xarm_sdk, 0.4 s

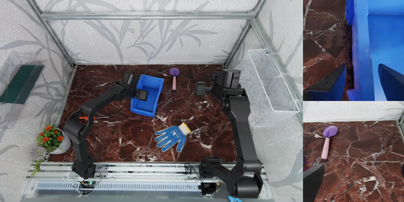R 350 -312 292, 77 -2 -64, -3 -100 0, 86. L 435 69 82, 47 -27 -84, -30 -94 14, 36. Camera -82 -36 908, 49 1 -87, 1 -100 -1
right.set_servo_cartesian([350.0, -312.0, 292.0, -179.9, -50.5, -1.8])
right.set_gripper_position(846)
left.set_servo_cartesian([435.2, 69.1, 82.4, 170.6, -31.8, -12.6])
left.set_gripper_position(358)

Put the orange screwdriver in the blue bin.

right.set_servo_cartesian([350.0, -312.0, 292.0, -179.8, -50.6, -1.8])
left.set_servo_cartesian([400.9, 89.9, 141.7, 171.0, -31.8, -12.8])
left.set_gripper_position(376)
